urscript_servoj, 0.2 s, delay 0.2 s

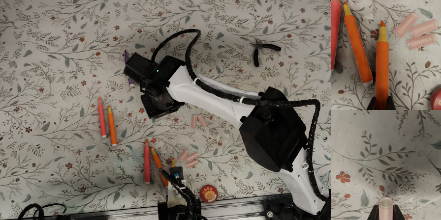R joints 47 133 107 -61 -1 30, 306 39 29, 1 6 -100, 31 -95 -5, 14. L joints -94 103 56 -46 -32 -95, 68 20 32, 52 1 -85, 0 -100 -1, 14. Camera 50 46 849, 30 -2 -96, -9 -100 -1
servoj([0.8257, 2.3261, 1.8733, -1.0594, -0.0204, 0.5168]) # right
rq_move(219) # right
servoj([-1.6382, 1.8002, 0.9803, -0.8041, -0.5499, -1.6494]) # left
rq_move(219) # left

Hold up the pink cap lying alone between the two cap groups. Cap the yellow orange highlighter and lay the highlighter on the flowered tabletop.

servoj([0.7130, 1.8138, 1.0584, -0.1330, -0.0612, 1.0103]) # right
rq_move(255) # right
servoj([-1.2531, 1.5366, 0.9623, -0.8447, -0.2285, -1.0525]) # left
rq_move(255) # left
